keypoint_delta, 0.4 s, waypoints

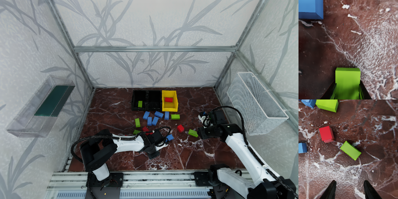R 324 749 356, -11 91 40, 97 1 24, 41. L 34 867 274, 27 96 8, 39 -3 -92, 31. Camera 884, 0 77 64, 100 0 0

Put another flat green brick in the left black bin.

R503497497508501505499499501 L495480497473505527496503470
